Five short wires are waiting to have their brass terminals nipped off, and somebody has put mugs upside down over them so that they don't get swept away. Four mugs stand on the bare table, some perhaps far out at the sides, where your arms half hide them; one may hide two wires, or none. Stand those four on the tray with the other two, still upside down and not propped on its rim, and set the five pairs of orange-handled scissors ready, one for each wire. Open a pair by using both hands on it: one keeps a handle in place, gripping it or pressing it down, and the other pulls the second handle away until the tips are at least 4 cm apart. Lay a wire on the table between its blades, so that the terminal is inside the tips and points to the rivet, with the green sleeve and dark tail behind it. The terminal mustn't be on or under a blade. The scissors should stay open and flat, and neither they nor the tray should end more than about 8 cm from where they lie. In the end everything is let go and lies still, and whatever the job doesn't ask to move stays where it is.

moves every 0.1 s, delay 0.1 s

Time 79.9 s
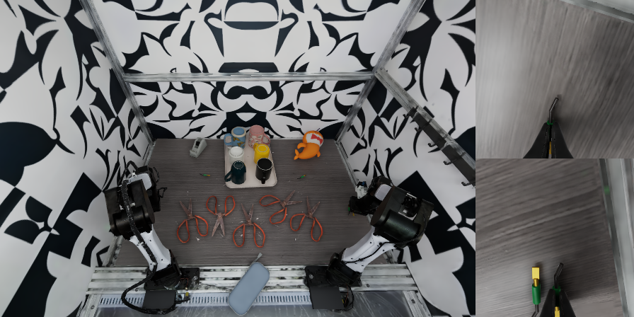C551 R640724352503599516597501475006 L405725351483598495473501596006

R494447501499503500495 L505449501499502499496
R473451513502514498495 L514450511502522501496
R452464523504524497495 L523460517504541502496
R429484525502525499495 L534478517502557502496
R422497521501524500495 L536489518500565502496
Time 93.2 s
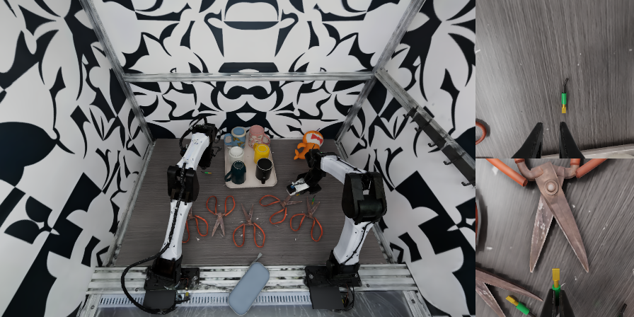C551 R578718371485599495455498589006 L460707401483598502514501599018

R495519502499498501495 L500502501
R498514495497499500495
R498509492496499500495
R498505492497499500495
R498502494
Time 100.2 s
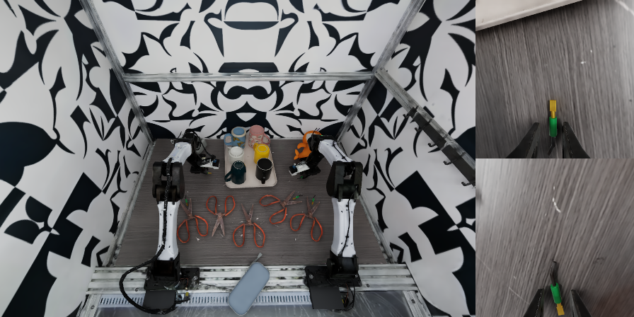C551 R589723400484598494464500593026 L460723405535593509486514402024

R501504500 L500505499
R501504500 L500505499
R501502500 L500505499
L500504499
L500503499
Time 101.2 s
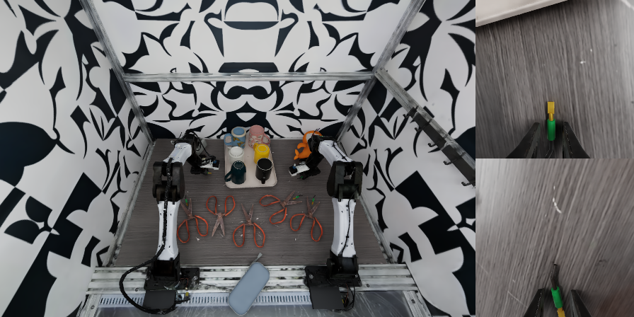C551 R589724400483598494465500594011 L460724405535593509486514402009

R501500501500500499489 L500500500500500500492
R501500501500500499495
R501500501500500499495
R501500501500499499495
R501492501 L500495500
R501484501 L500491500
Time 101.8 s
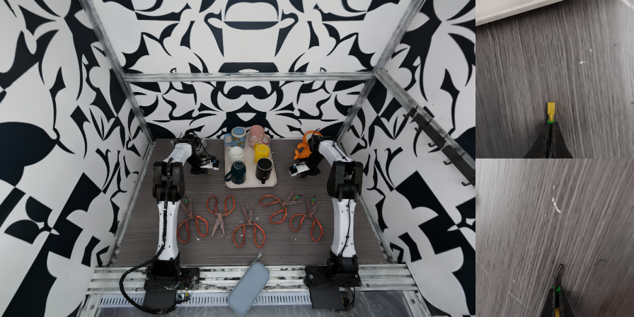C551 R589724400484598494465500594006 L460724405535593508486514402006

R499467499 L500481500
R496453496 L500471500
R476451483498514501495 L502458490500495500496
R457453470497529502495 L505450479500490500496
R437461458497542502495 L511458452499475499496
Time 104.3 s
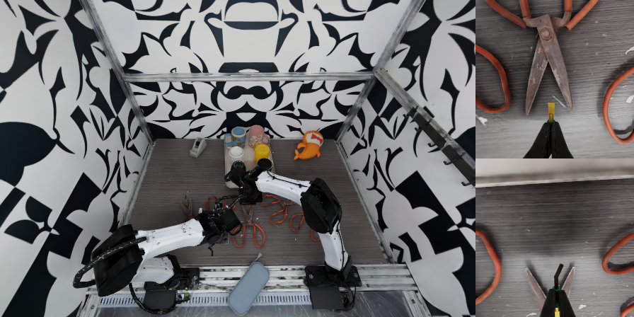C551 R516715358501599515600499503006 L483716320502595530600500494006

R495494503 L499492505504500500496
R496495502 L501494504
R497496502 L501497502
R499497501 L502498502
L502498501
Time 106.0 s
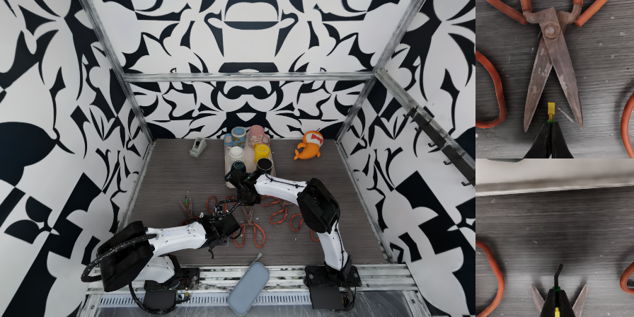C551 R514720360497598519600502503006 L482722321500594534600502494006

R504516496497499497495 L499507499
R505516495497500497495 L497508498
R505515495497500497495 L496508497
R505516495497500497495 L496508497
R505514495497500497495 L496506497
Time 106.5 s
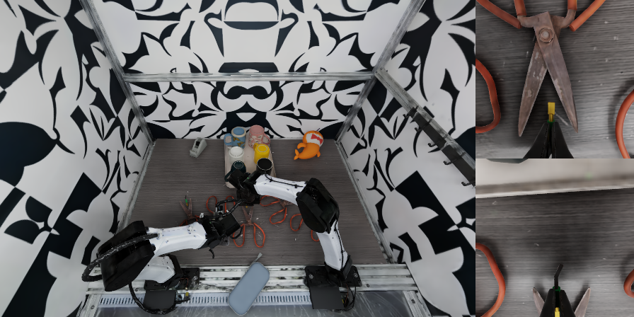C551 R514721361497598519600502503006 L482723322502594535600501494006

R504510496498500498495 L498503499
R502504498
hold
L500501498
L500501498
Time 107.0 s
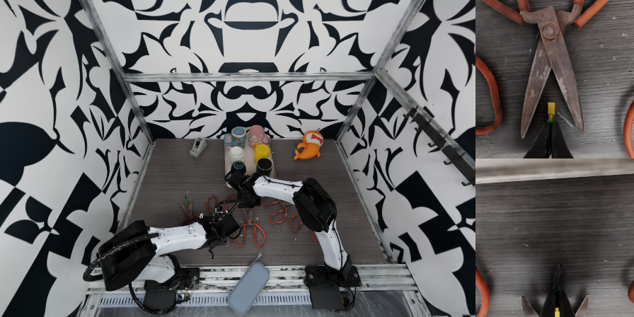C551 R515724359500599517600500503006 L482724322501594534600501494006

hold
hold
hold
R500499500500500500514 L500500500500499500520
R500499500500500500513 L500500500500499500520
R500490500500500500510 L500491500500499500515
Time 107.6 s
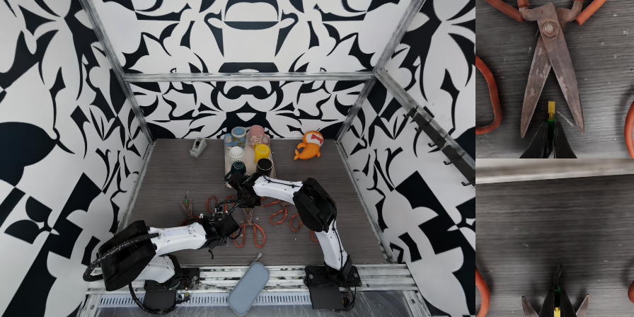C551 R515724359500599517600500503012 L482724321501594534600501494017

R500480500 L500481500
R503462497499500499500 L496463497499500502500
R505443495499500498500 L492447495499499503500
R510430490499500499500 L482440487498499505500
R517423484499500499500 L470442479496498508500
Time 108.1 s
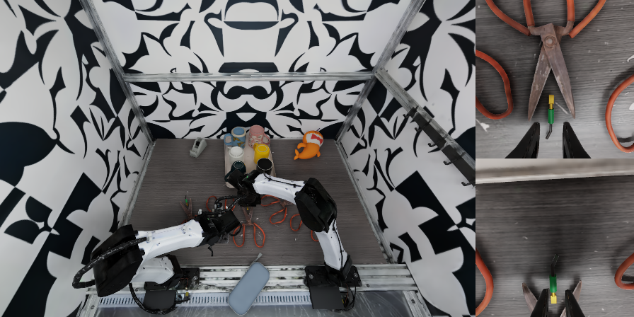C551 R516718359502599515600497503017 L482713322502594534600500494025

R514435486501500501500 L477456482497499505500
R507450492502500503500 L489467491500499501500
R502469496502500502500 L495482496
R501481498 L498489499
R500484499 L499492500
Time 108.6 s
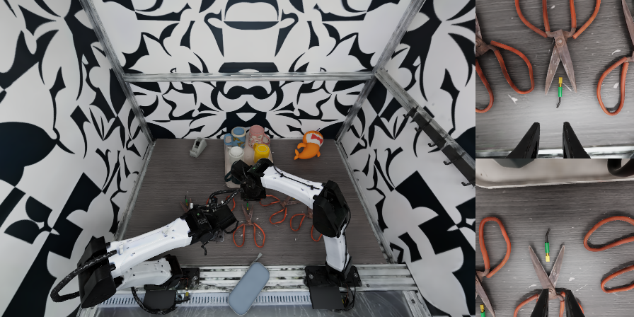C551 R518702356501599516600498504017 L478700318500595532600502494025

R499484500 L500492501
R499484501502500502500 L501492502502499498500
R498484501502500502500 L501492502503499498500
R498485501502500502500 L501493501502499498500
R499488500 L500494501
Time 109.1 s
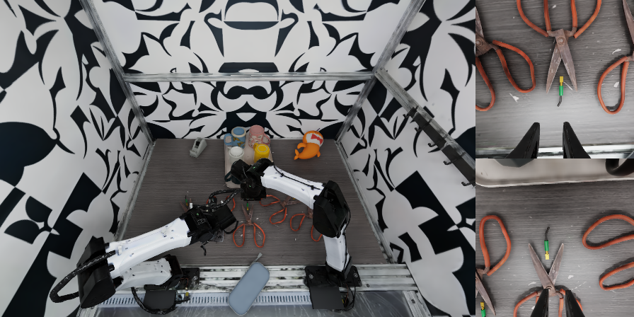C551 R518700356501599516600499504017 L479699318502594533600500494025

R500492500 L499497502
R501496500
hold
hold
hold
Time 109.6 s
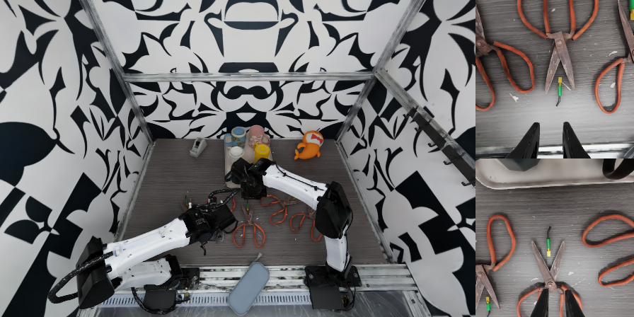C551 R518698356500599517600500504017 L479698318502594534600500494025

hold
hold
hold
hold
hold
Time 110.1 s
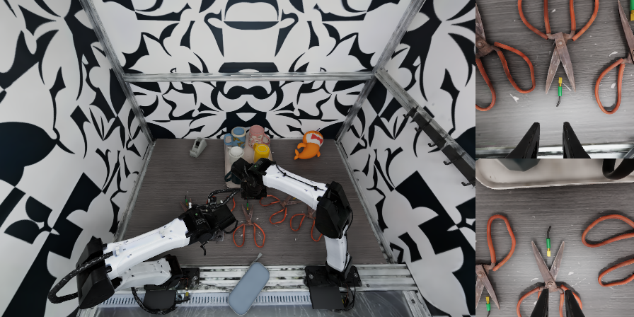C551 R518698356500599517600500504017 L479698318502594534600500494025

hold
hold
hold
hold
hold
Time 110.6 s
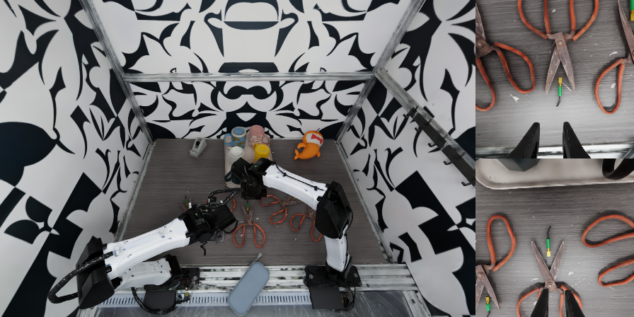C551 R518698356500599517600500504017 L479698318502594534600500494025

hold
hold
hold
hold
hold
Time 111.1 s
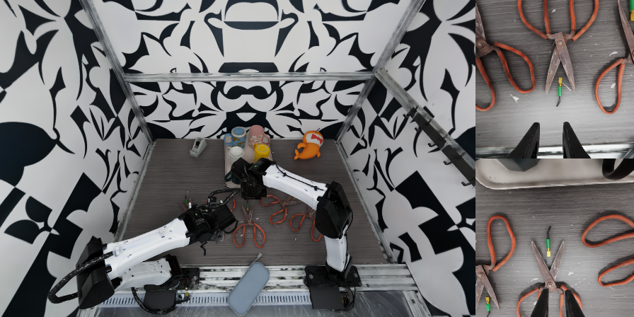C551 R518698356500599517600500504017 L479698318502594534600500494025

done
